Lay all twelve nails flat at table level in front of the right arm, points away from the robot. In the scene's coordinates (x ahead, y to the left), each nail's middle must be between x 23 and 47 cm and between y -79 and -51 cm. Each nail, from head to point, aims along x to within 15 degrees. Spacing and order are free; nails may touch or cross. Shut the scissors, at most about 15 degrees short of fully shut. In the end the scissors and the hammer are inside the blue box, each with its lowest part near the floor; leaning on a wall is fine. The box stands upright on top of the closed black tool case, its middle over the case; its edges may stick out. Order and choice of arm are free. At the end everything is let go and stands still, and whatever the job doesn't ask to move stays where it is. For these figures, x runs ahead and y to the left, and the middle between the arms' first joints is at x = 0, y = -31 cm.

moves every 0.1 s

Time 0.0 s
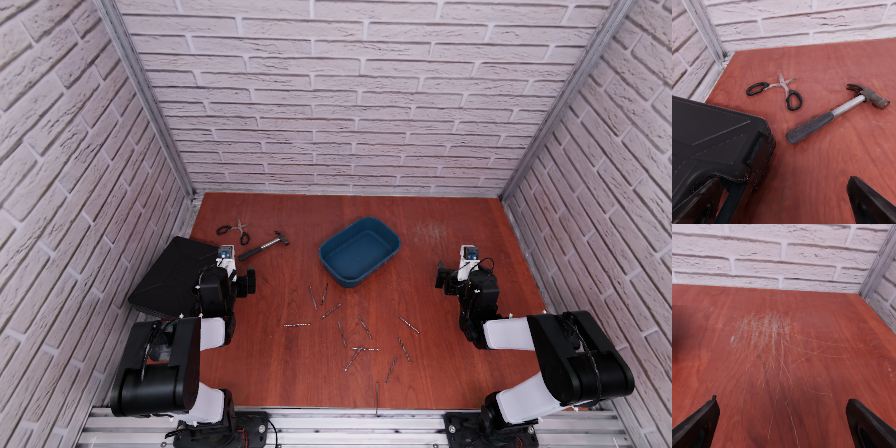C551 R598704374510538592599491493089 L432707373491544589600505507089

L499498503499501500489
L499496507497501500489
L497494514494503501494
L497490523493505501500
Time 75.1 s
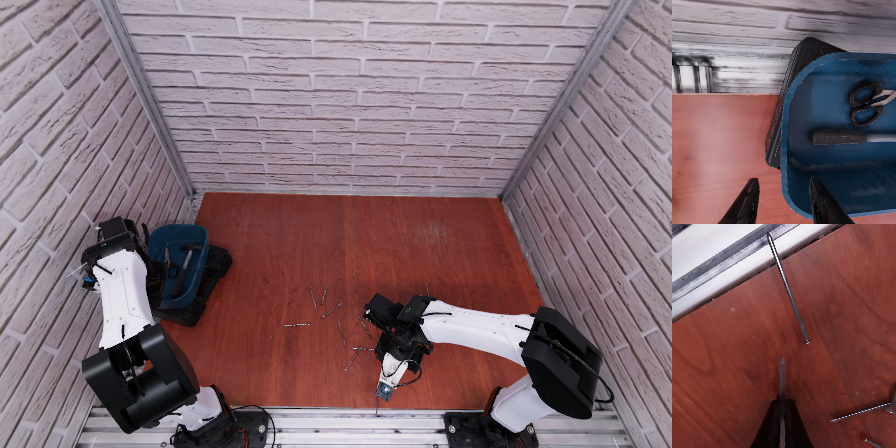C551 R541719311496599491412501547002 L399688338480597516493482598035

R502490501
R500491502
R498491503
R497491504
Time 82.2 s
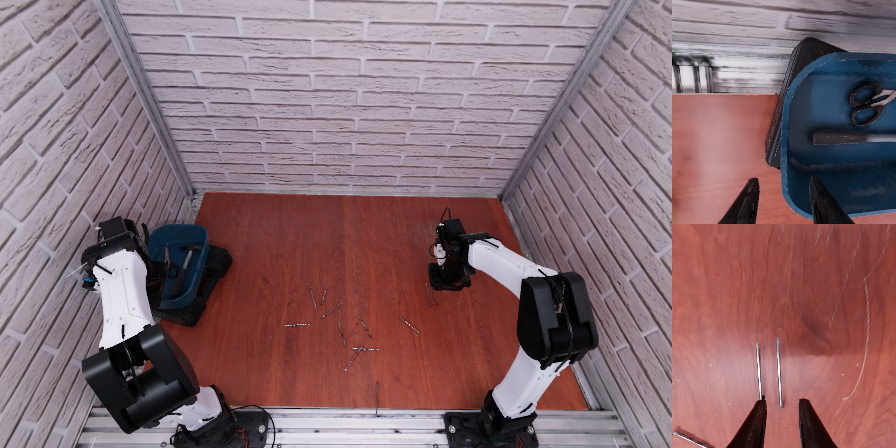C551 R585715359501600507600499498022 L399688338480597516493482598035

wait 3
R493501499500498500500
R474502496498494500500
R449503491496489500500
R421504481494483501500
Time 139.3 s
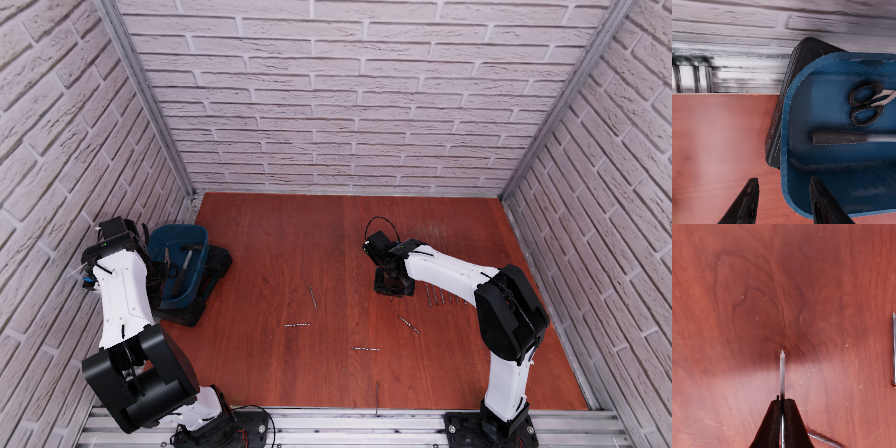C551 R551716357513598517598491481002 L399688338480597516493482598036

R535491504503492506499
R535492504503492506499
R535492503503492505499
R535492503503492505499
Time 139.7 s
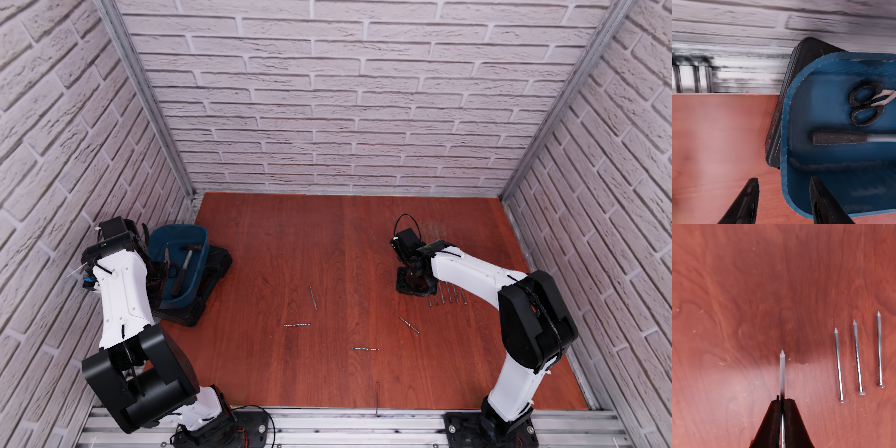C551 R566716357511598517598492483002 L399688338480597516493482598036

R535492503503492505499
R536493503503491505499
R536493503503491505499
R535494502504491505499
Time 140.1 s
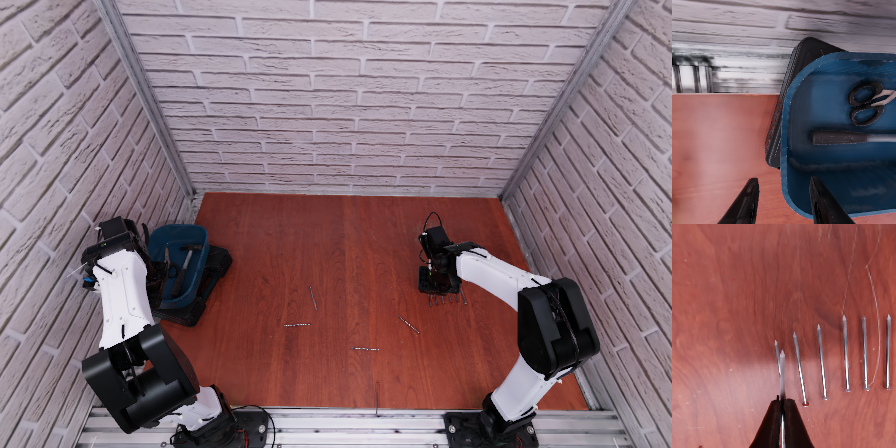C551 R581715358509598517599494486002 L399688338480597516493482598036

R534494502504491505499
R534494502504490504499
R534493503504490504499
R534495503505490504499
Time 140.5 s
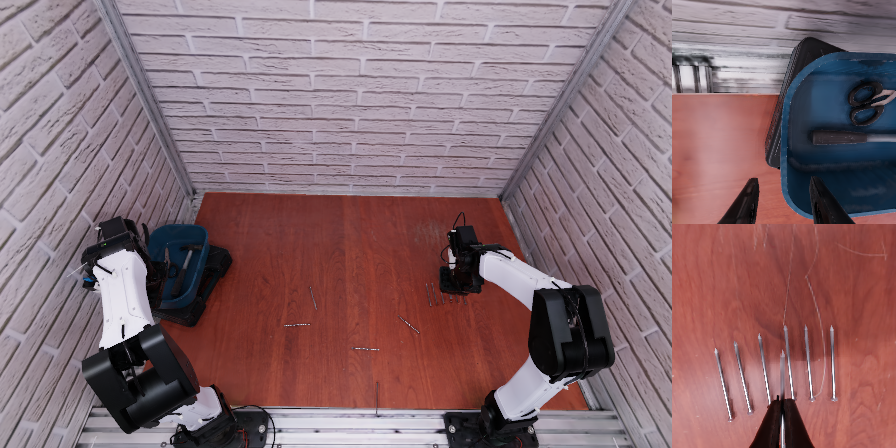C551 R594715358507598516599495488002 L399688338480597516493482598036

R534496503505490504499
R532502503505490504499
R531508504505490504499
R522515503505491504499
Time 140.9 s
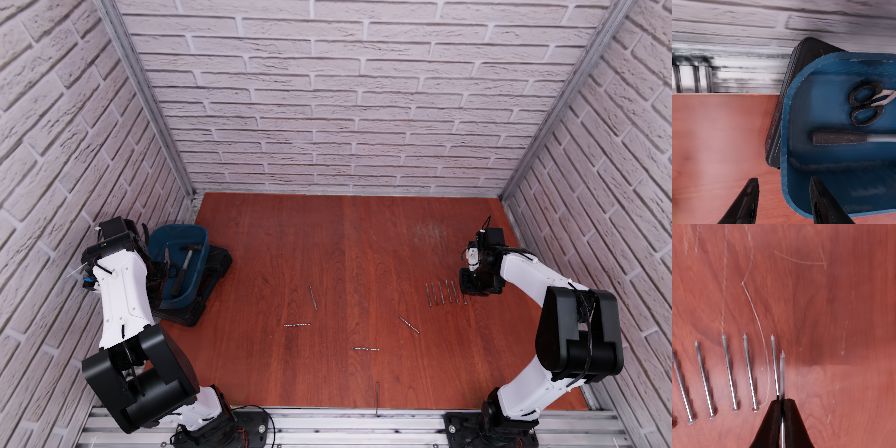C551 R608717358506598518600496491002 L399688338480597516493482598036

R514521503504491504499
R505523503503492503499
R500520504504493503499
R498514505505495503499
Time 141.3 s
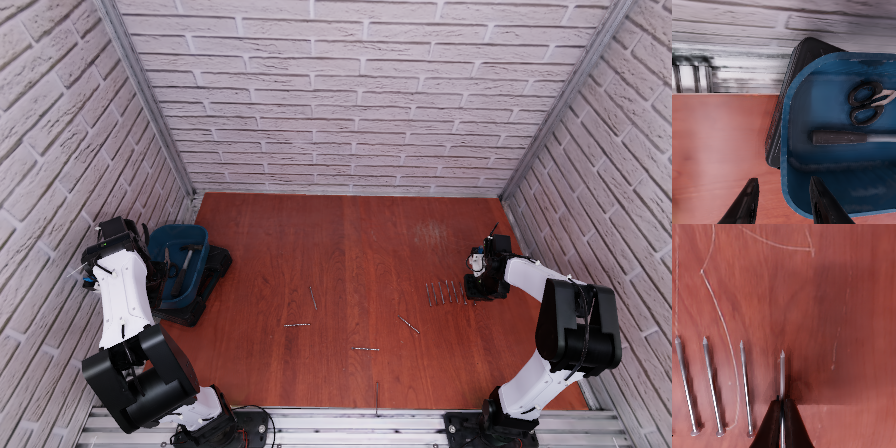C551 R612723358504598517600496496002 L399688338480597516493482598036

R497510505505496503499
R497506504504497503514
R497505502503498504513
R497485499502498504518
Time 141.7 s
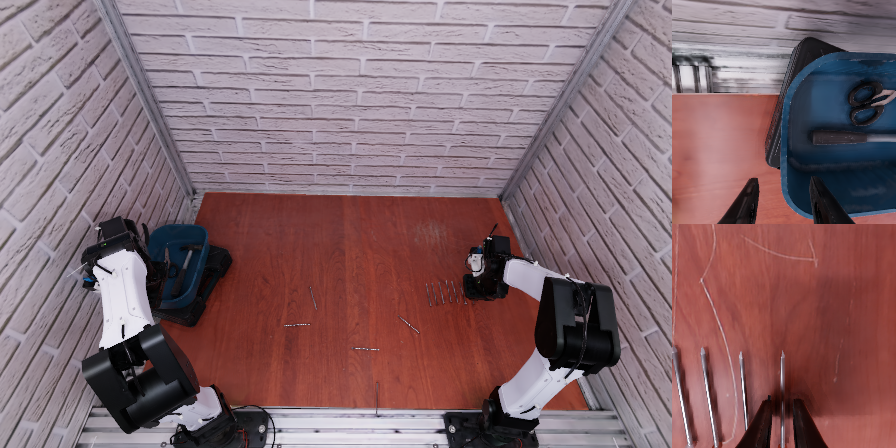C551 R612724359504598519600496497016 L399688338480597516493482598036

R497465499502498504509
R496465500502498503505
R496469503504497503500
R496482501504498503500
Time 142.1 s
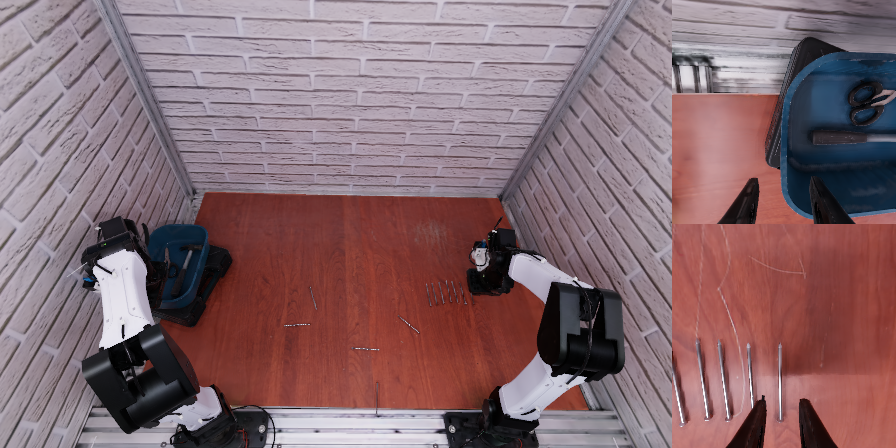C551 R612718359504598518600496497022 L399688338480597516493482598036

R495492498502498503500
R496492500503498503500
R496492502504498503500
R497492503504498503500
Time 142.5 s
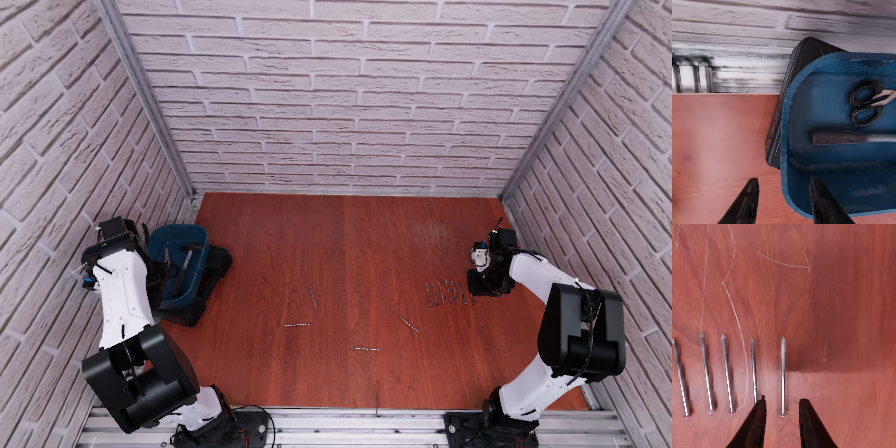C551 R612717359503598518600498497022 L399688338480597516493482598036

R498494502503499502500
R499498501
hold
hold
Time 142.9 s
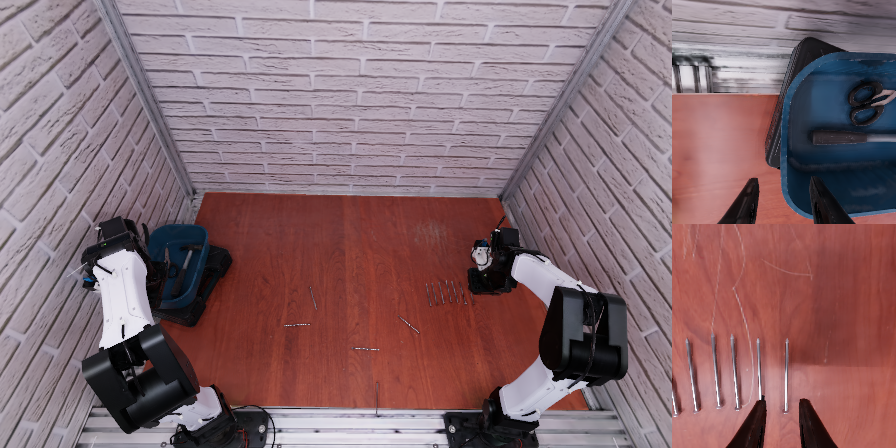C551 R611715359501598520600500498022 L399688338480597516493482598036

hold
hold
hold
hold
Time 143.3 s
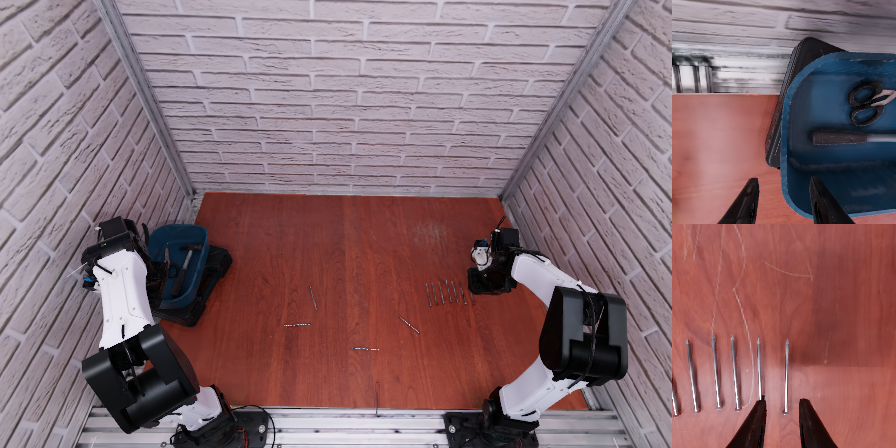C551 R611715359501598521600500498022 L399688338480597516493482598036

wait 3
R504499499498502500500
R516496498494506500500
R530492495488511501500
R543487492482516502500
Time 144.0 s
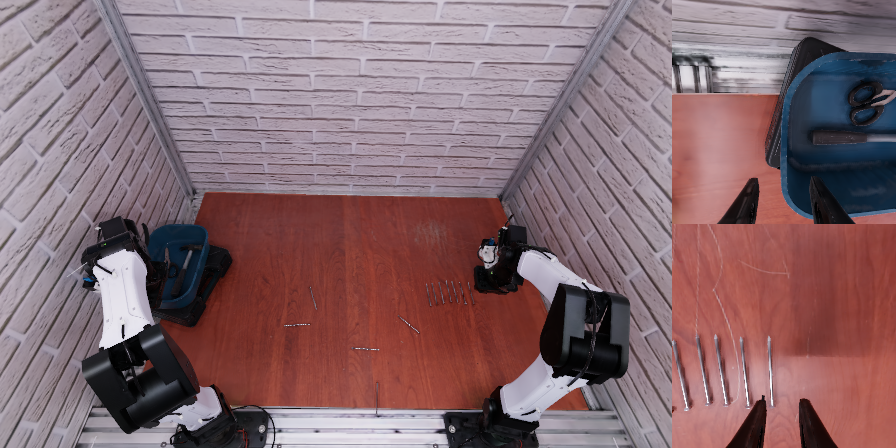C551 R617713359501599517600500492022 L399688338480597516493482598036

R546487486478518503500
R538490476476517504500
R524494473479513504500
R508499476484507503500
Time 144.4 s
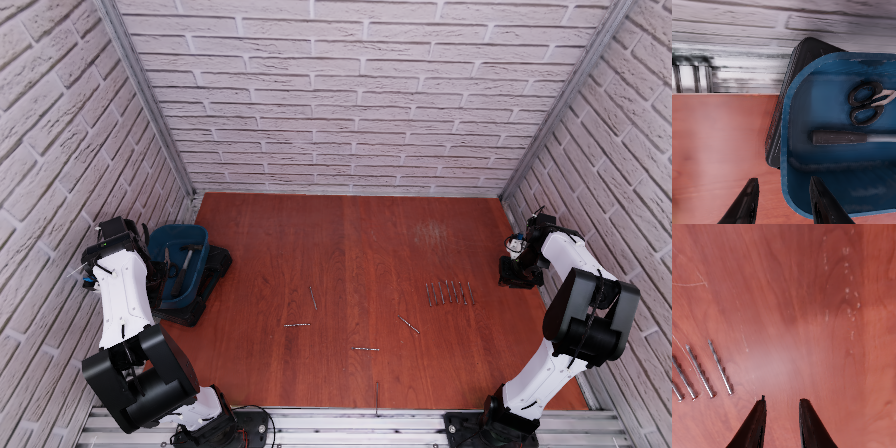C551 R630708358501600505597500476022 L399688338480597516493482598036

R500502482488504502500
R497503490492502501500
R498503495494501501500
R499502498495501500500
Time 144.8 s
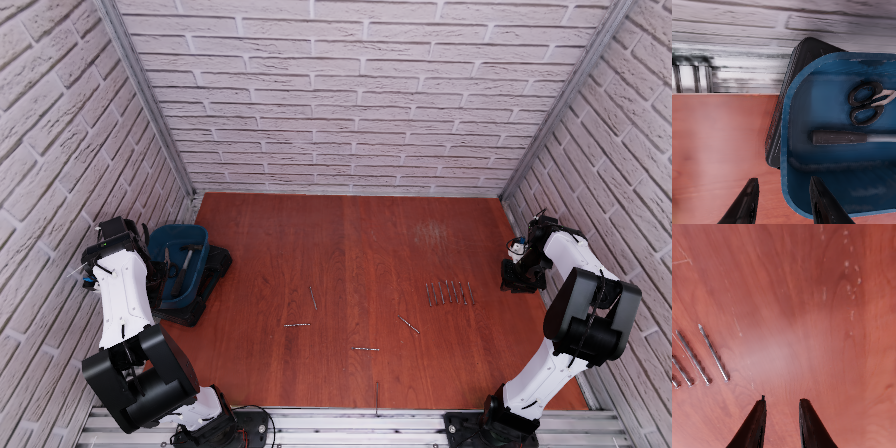C551 R630708354499600498596501473022 L399688338480597516493482598036

R499502499496501500500
R499502499497501500500
R499501498
hold
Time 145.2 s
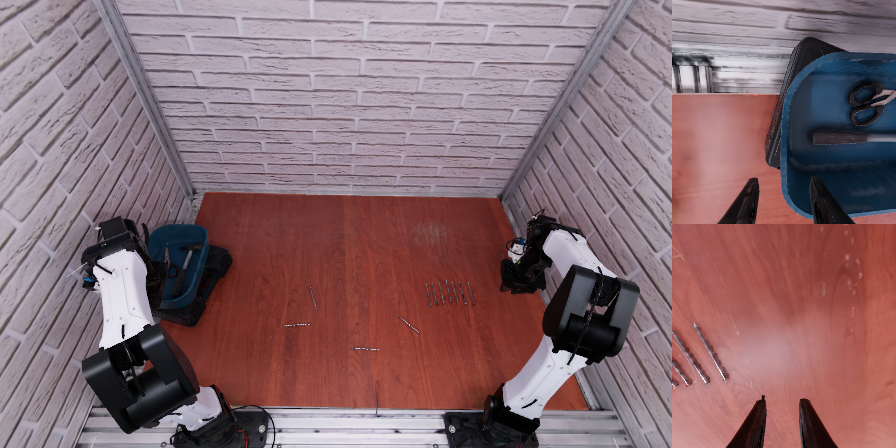C551 R630709353498600495596500472022 L399688338480597516493482598036

hold
hold
hold
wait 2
L505500500499504500486
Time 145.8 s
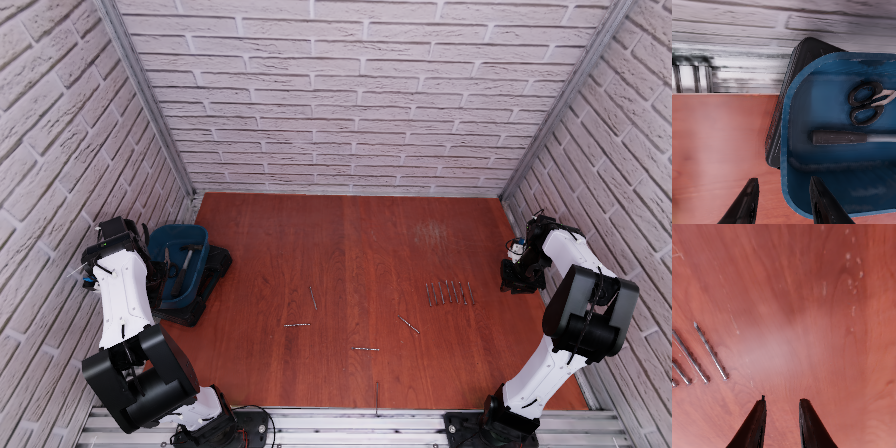C551 R630708353499600494596500472022 L399688338480597516494482598033

L510500500498508500486
L517500500496514500492
L522500498495519501500
L526500496494523501500
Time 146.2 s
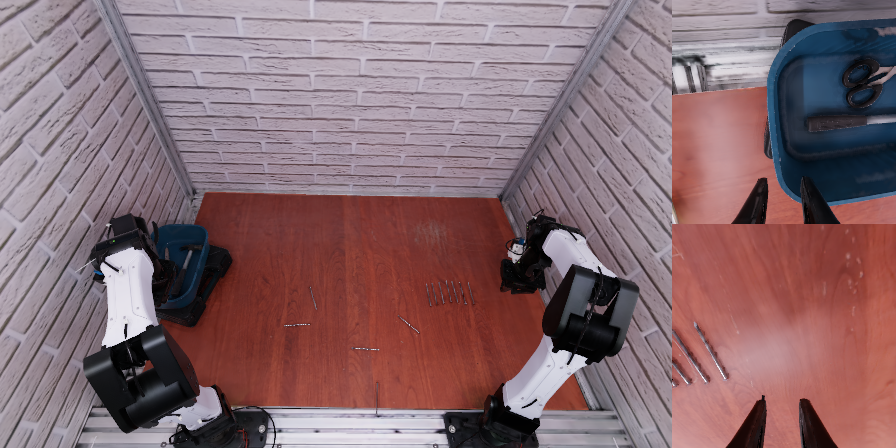C551 R630708353499600494596500472022 L404688339482597516507484599023

L528500493493525502500
L529499493493526502500
L529499493492527502500
L528500492492527502500
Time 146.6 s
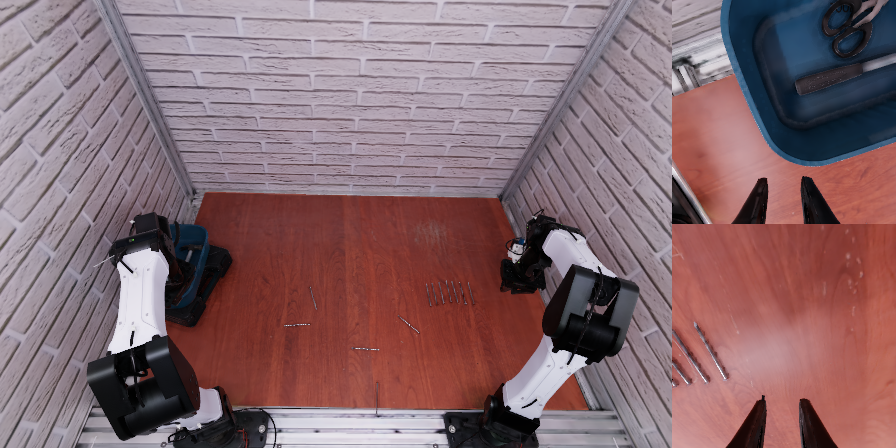C551 R630708353499600494596500472022 L413688339485598516532490594023

L527500492492527502500
L527500491492527502500
L527500491493527502500
L527500491493528502500
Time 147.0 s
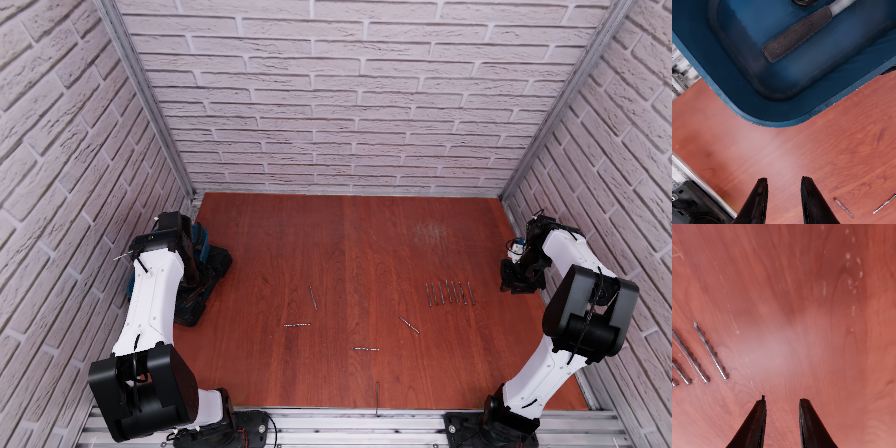C551 R630708353499600494596500472022 L421688339488598514554495584023

L527500491493528502500
L526500492493527502500
L526500492493527502500
L526500492493527502500
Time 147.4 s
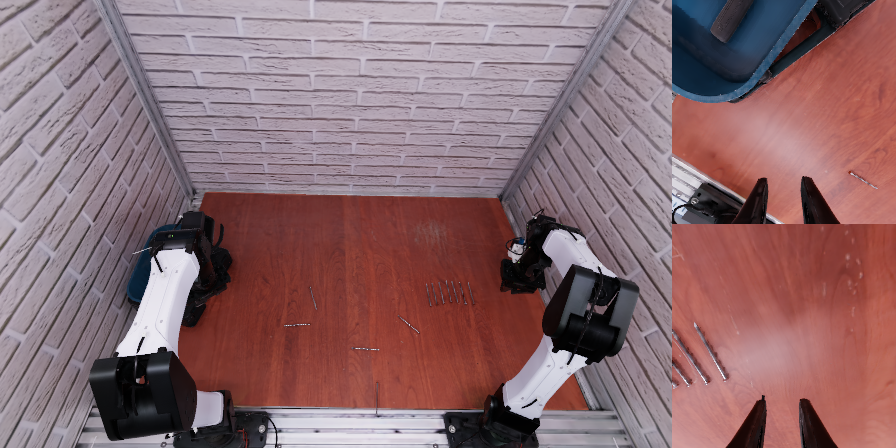C551 R630708353499600494596500472022 L432688338491599512578500563023

L526500493494527502500
L526499493494527502500
L525499494494527502500
L525499494494527502500
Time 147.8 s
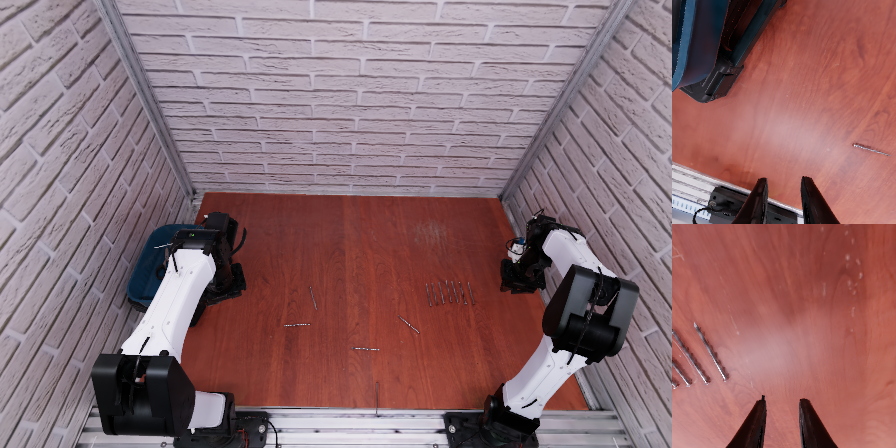C551 R630708353499600495596500472022 L441688337493599509592503539023

L525499496494527502500
L525498497495527501500
L526498499495527501500
L526498499495527501500
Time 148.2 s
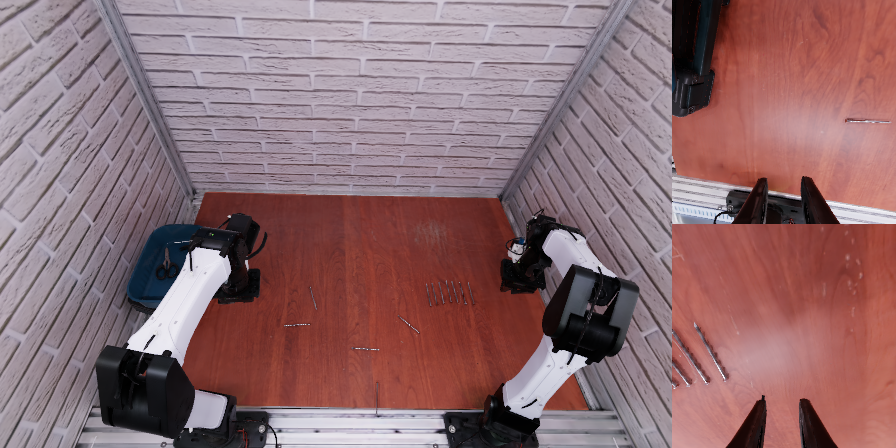C551 R630708353499600495596500472022 L449688336494600507599505512023

L527499499495528500500
L527500498495528500500
L527501498495528499500
L528504498495528499500
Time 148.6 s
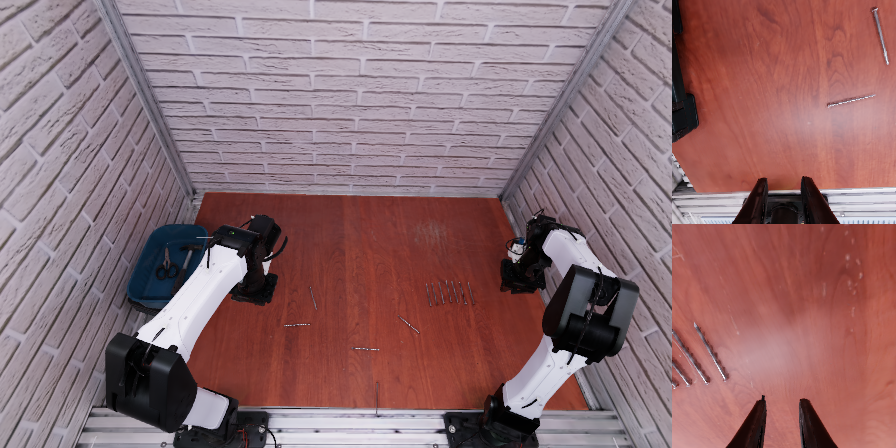C551 R630708353499600495596500472022 L457688336494600505598506483023

L528506499495527499500
L527510499495527499500
L527512501496528498500
L525515502497528497500
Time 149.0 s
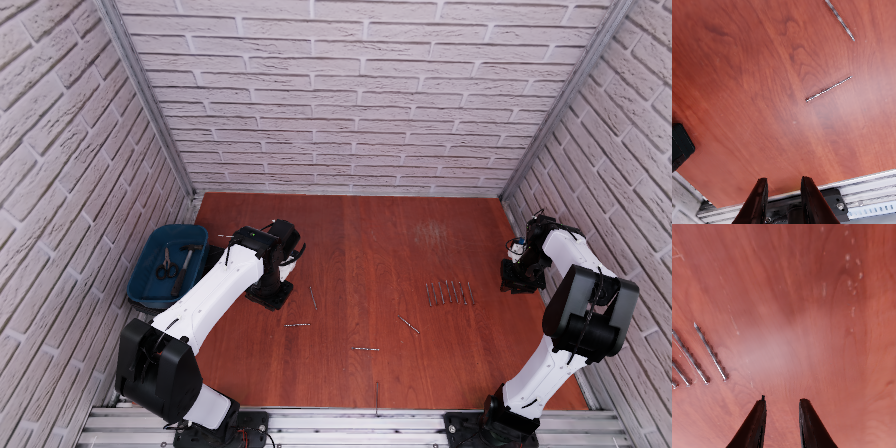C551 R630708353499600495596500472022 L464691336495600501592505460023

L524519502497528497500
L520525500497528498500
L519528500496529498500
L516530500496529497500
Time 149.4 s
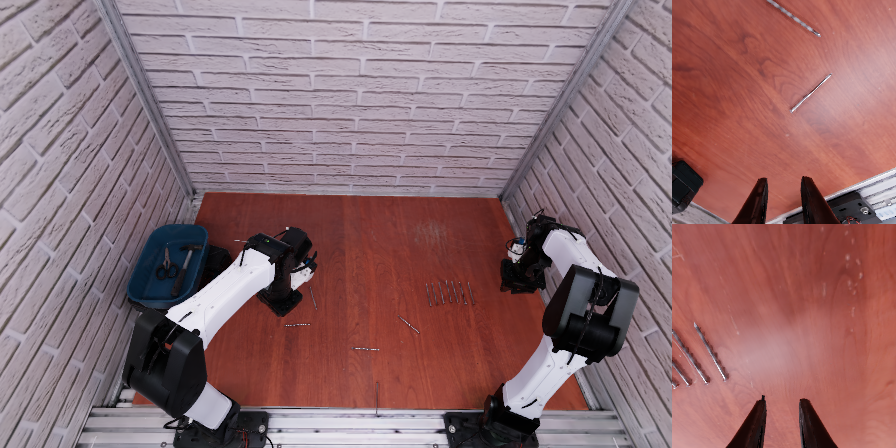C551 R630708353499600495596500472022 L470697336495600500578504437023

L515530501497530497500
L513531501497530497500
L513531501497530496500
L513530502497529496500
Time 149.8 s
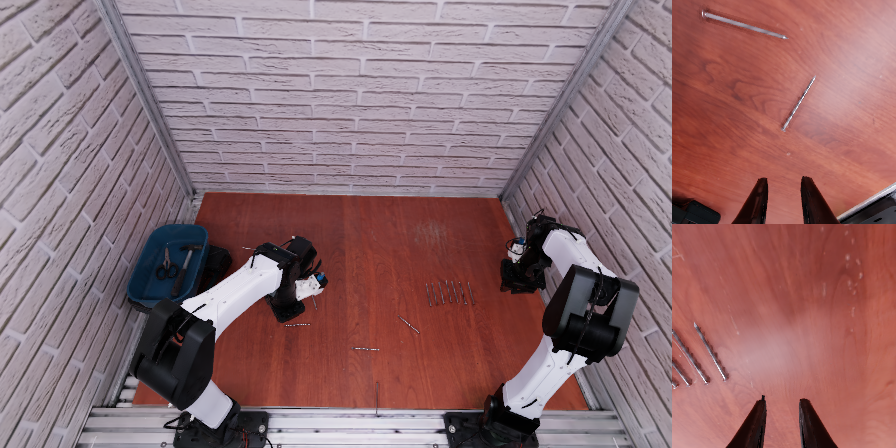C551 R630708353499600495596500472022 L472706337496600498558501418023

L512527501498527496500
L511522501498523496500
L510518500498520496500
L509516500498517497500
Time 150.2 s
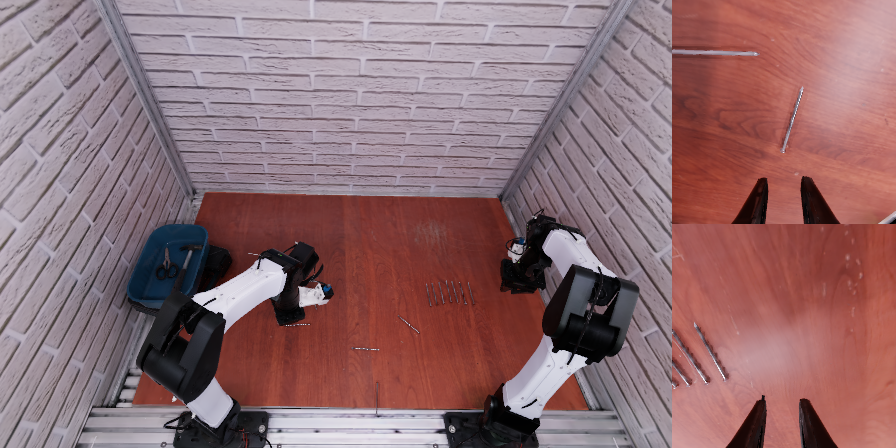C551 R630708353499600495596500472022 L475713338497600498536499407023

L507516498498514497500
L506514497498512497500
L506513496497511498500
L506513497497510498500
